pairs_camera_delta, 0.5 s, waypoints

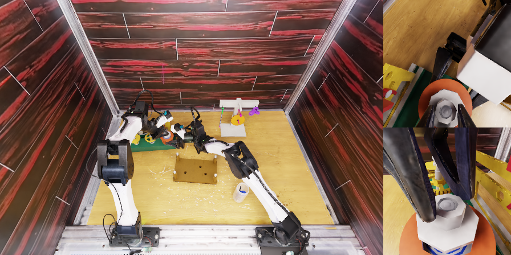R -128 62 1008, -98 5 17, 7 -78 62, 60. L -140 25 958, 55 25 80, 51 66 -56, 23. Camera 885, -1 -63 -77

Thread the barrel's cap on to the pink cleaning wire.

R: position x=+0 y=+2 z=+3 rotation rx=-0.8 ry=+1.0 rz=+0.0 grip=-41 | L: position x=+1 y=-3 z=-2 rotation rx=+0.7 ry=+0.3 rz=+0.0 grip=-23
